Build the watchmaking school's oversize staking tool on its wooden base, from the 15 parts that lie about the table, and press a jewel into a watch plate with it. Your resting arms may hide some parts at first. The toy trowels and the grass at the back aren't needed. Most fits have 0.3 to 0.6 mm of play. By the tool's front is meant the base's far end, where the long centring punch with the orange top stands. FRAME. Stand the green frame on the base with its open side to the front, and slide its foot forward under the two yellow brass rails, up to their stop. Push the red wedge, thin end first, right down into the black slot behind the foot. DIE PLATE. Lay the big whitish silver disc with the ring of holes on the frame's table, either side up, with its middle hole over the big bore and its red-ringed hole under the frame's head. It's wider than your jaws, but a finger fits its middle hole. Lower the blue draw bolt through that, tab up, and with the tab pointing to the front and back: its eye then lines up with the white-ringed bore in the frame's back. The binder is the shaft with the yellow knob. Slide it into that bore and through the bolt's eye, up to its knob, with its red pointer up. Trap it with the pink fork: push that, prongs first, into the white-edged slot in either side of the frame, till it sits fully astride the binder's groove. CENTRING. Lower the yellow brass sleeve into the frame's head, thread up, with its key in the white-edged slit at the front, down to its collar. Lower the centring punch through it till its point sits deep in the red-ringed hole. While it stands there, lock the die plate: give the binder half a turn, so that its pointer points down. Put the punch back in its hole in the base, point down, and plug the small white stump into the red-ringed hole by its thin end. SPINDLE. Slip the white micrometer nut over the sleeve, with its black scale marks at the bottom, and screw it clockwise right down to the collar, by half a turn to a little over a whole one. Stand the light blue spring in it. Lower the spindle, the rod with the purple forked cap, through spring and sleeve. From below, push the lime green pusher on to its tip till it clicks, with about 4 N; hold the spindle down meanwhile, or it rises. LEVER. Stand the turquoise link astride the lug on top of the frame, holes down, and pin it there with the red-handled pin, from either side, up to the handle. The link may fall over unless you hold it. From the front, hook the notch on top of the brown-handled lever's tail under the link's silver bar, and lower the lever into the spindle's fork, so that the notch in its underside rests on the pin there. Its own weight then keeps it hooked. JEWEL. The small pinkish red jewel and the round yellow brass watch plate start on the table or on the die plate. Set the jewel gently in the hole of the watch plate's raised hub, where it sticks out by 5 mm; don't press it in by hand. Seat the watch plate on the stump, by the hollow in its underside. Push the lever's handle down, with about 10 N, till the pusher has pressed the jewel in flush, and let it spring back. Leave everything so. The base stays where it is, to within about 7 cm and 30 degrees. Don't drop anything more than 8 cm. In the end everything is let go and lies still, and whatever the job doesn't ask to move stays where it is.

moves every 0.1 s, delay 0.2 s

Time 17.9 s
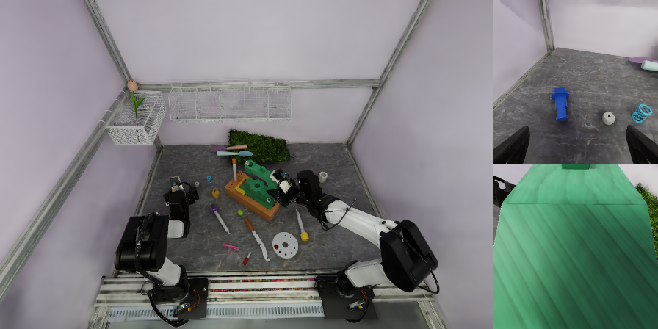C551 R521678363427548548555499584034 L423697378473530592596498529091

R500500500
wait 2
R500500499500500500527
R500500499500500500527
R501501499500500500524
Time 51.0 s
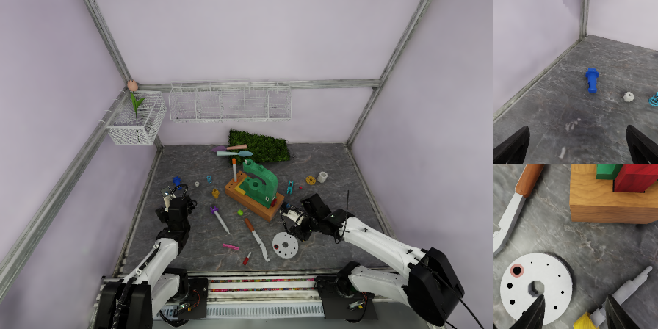C551 R543702330466592518553503585056 L419691357454540579586499551091

R506508485489500480500
R507505489492501485500
R506504490492501486500
R506503491493500487500
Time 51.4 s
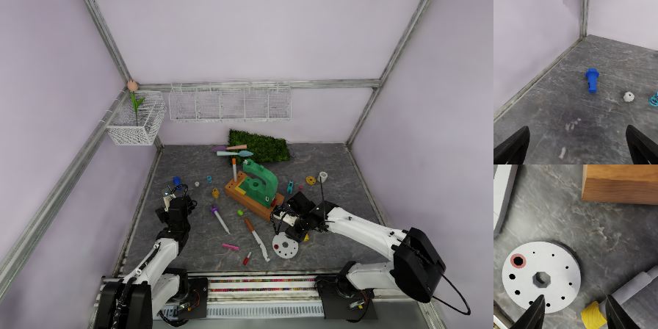C551 R542705327481598508552503585056 L419691357454540579586499551091

R503502492494499489500
R502502492494499490500
R501502492494499490500
R499501495496499492500
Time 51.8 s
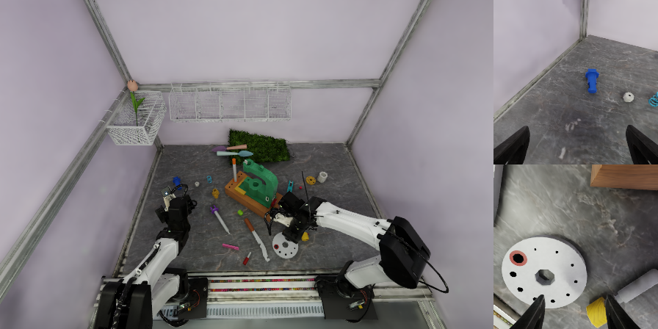C551 R541707326492600501552503585056 L419690358454540579586499551091

R499501497497499495500
R501499497499499497500
R502498498
R502497498
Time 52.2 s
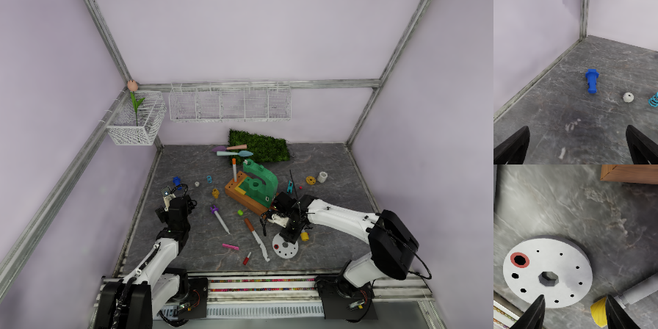C551 R540708325497600497552504585056 L419690358454540579586499551091

R502498498
R502497498
R502498498
R502498498
R501498499
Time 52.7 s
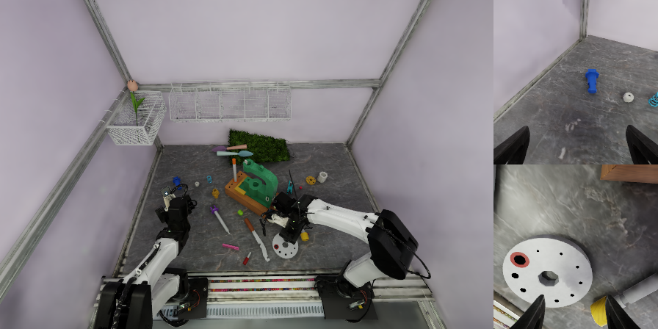C551 R540708325498600497552503585056 L419690358454540579586499551091

hold
hold
hold
hold
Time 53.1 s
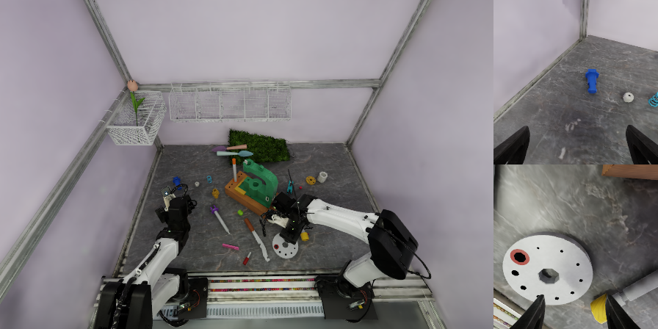C551 R540708325499600497552503586056 L419690358454540579586499551091

R498502502
R496505503502498502500
R494512503502498502500
R494518503501498502500
R497520501
R501522498
R502520497499498500500
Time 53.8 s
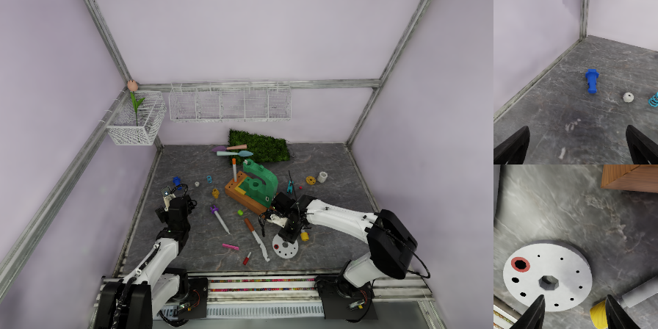C551 R539710326497600499551502586056 L419690358454540579586499551091

R502518497
R502515498
R502515497498498499500
R504516496498499498500
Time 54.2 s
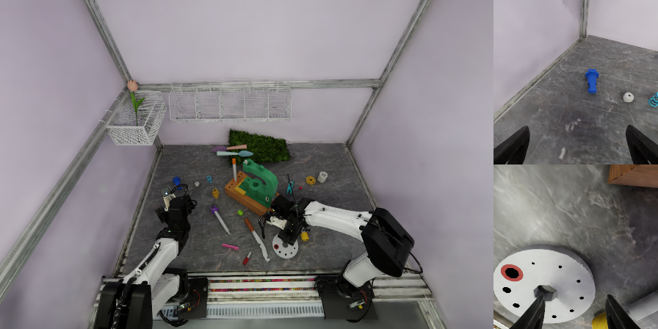C551 R539713325497600499550502586056 L419690358454540579586499551091

R505515496498499498500
R505514495498499498500
R504513495
R504512495
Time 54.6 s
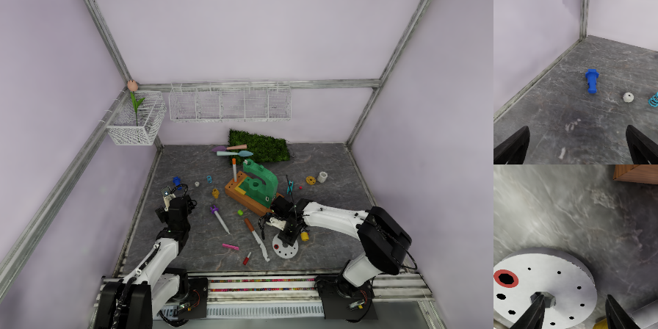C551 R539715325498600498550503587056 L419690358454540579586499551091

R504511495497499499500
R504509496
R503509496
R503508497
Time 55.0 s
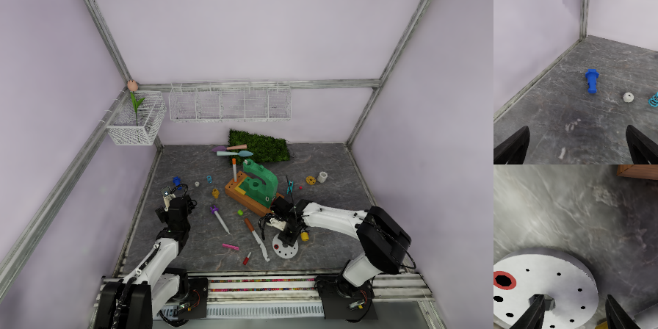C551 R539716325498600498550503587056 L419690358454540579586499551091

R504508497
R504507497
R502505497
R500502499
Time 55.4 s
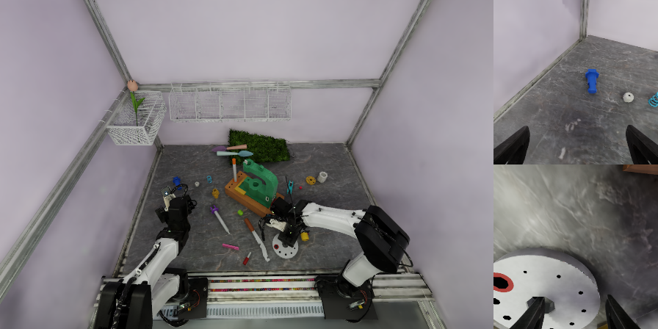C551 R540717324499600497549503587056 L419690358454540579586499551091

hold
hold
R500500499500500500460
R500500499500500500460
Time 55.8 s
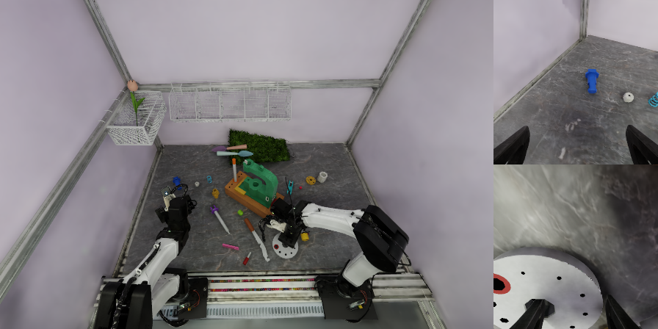C551 R540717324499600497549503587056 L419690358454540579586499551091

R501500499500500500460
R501500500500500499460
R501500500500500499460
hold
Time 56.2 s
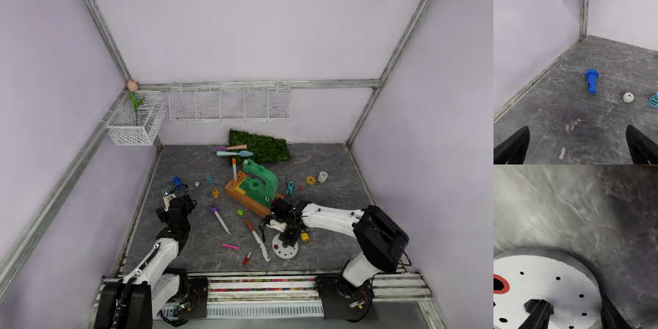C551 R540717324499600497549504587046 L419690358454540579586499551091

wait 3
R504494496498501498490 L506504498497503496500
R508488493497501497490 L512508496494506493500
R504474492497505498490 L520504493494509487492
R499460494498508501490 L526501491494511482492
R496462498500507503490 L521503491495509485500
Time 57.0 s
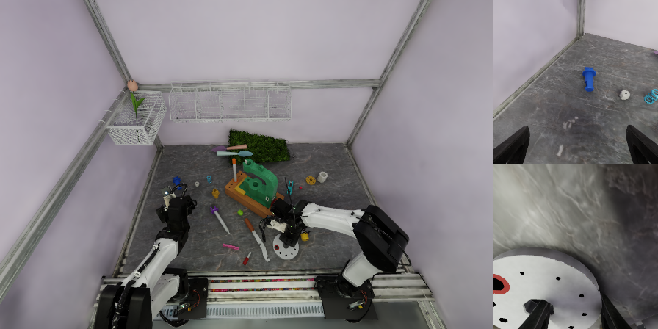C551 R542716322502600493550505587046 L423689357461544581589494546086

R486458502502510508490 L522503491494509485493
R481458501502512510490 L523505491493510485493
R477456501502513511490 L524500492494510484500
R469455505504513514490 L525495493496510484493
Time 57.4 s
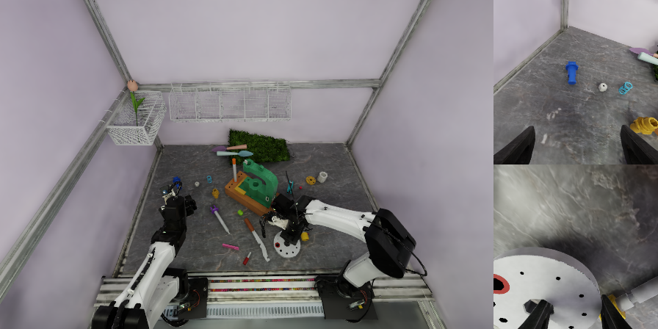C551 R540707323499600494556505583046 L429687356474549583591484539077

R465457508504513515490 L524495492497510483494
R464459511504513515490 L523496491496510484500
R461461513503513515490 L524495491496511483493
R458463515502513515490 L526493492496511483493
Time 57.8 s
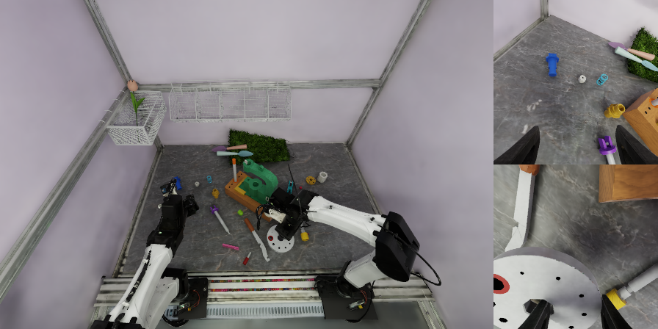C551 R530695326486599500564509576046 L436681354491552585591469528070

R459468515501512514490 L526493492497511483500
R458471516500512513490 L526492492497511483494
R457472516500511513490 L525490492498511483494
R456472517500510513490 L523489494498511484500
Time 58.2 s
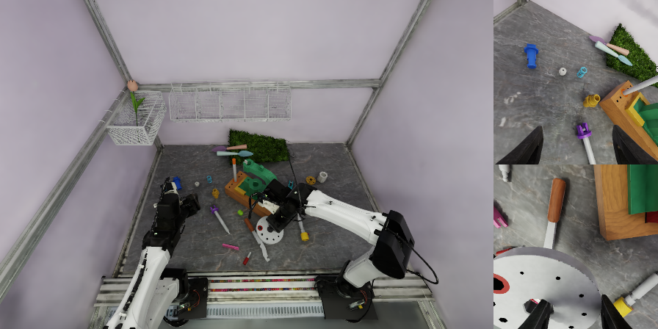C551 R521689330478597502570514570046 L442678352506553585588457520062

R455473518500510514490 L524488494498511483493
R453475520500510514490 L525487493498512483493
R455476519500509514490 L524488493498511484500
R452478521501508514490 L525488493498512484493
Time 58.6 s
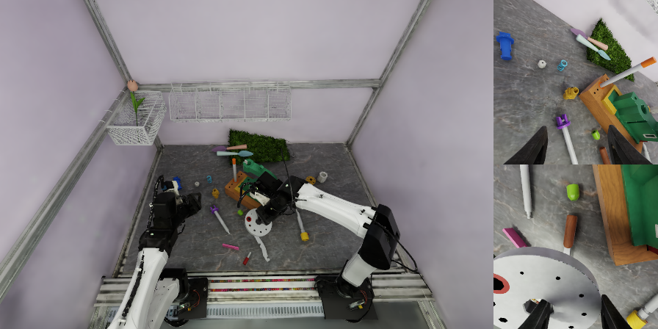C551 R510684336471596504575521563046 L449672351522550584582444512053

R451478523501507514490 L525487493498512483493
R452478522502506513490 L523488493498511484500
R456479521502505513490 L526486491498512482493
R461480517503503512490 L529484489499514480493
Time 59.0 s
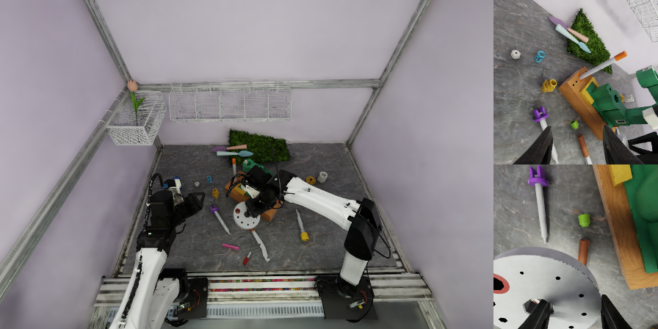C551 R499682342465594505577526558046 L455668350537546581574433504046

R471481512503502510490 L530488483499515478495
R478482508503501509490 L531492477500516477500
R484482505503501508490 L527503473500515479500
R485482504503501508490 L523514473498513483500
